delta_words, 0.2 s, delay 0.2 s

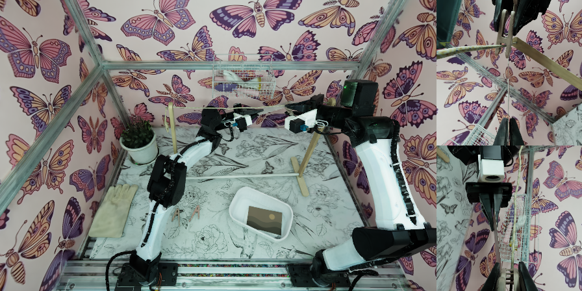R 228 416 505, -71 32 63, -12 -93 33, 18. L 156 489 580, 96 -29 6, 28 81 -51, 1. Camera 865, 0 76 65, 100 0 0

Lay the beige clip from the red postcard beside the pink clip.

R right 4 up 11 near 16 tipleft 2 close 4 L left 3 up 12 near 3 tipaway 2 tipright 1 close 1
